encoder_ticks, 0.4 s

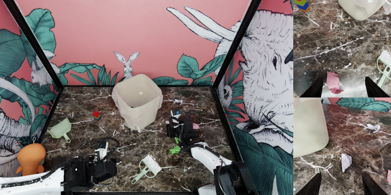R joints 15 76 33 7 -2 0, 359 -207 107, 77 23 -59, 27 -96 -2, 68. L joints -73 58 39 -46 -36 -60, 154 121 127, 64 -16 -75, -13 -99 10, 69. Camera -104 -57 912, 63 -1 -78, -1 -100 0
2215,2917,2420,2133,2027,2053,68,1216,2706,2489,1521,1637,1364,69

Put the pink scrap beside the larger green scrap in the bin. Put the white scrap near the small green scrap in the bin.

2226,2996,2376,2267,2069,2070,68,1123,2779,2436,1466,1584,1169,69
